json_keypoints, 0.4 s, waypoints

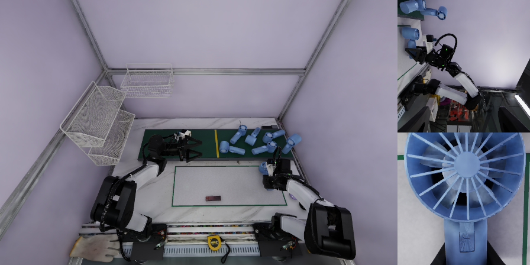R 236 -327 25, 37 0 -93, 0 -100 0, 34. L 282 52 288, 0 -100 4, 8 4 100, 74. Camera -118 64 894, 63 -1 -78, -1 -100 1
{"right": {"points": [190.8, -326.8, 136.5, 235.4, -300.0, 25.1, 235.6, -353.9, 25.2]}, "left": {"points": [281.9, 172.0, 283.0, 285.6, 53.9, 334.3, 278.1, 50.3, 241.0]}}

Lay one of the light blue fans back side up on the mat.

{"right": {"points": [190.0, -329.0, 134.6, 234.4, -308.5, 23.1, 234.4, -349.6, 23.2]}, "left": {"points": [281.9, 172.0, 282.9, 285.5, 54.0, 334.6, 278.1, 50.2, 240.9]}}
